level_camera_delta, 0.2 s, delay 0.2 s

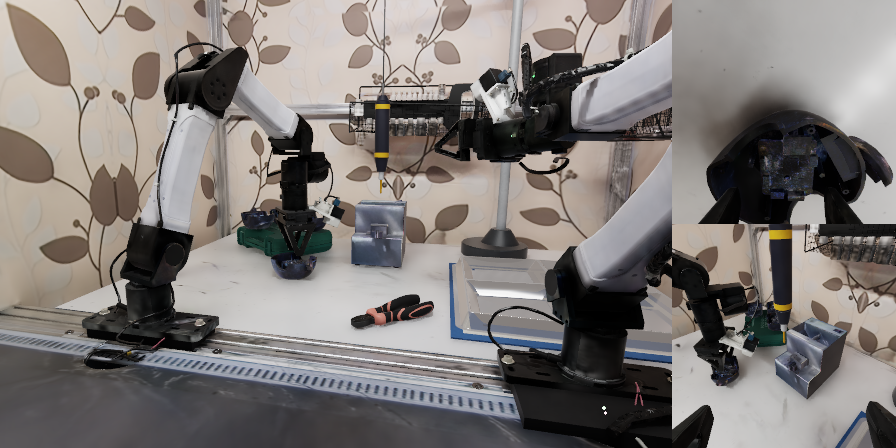R 226 -2 750, -53 14 84, 85 2 53, 97. L -90 220 897, 1 100 1, 38 1 -92, 49. Camera 287, 0 18 98, 100 0 0

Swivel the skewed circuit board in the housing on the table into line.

R500500500 L496516497498499501499
